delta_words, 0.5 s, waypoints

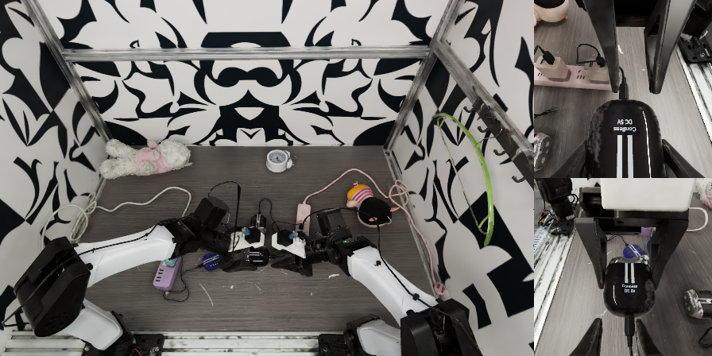R 28 752 327, -87 49 5, 4 -2 100, 31. L -36 769 340, 78 62 -5, -7 0 -100, 57. Camera 891, 0 78 63, 100 0 0

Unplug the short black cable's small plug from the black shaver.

R left 2 down 5 away 11 cw 1 tipright 1 close 31 L right 1 up 1 away 1 close 41
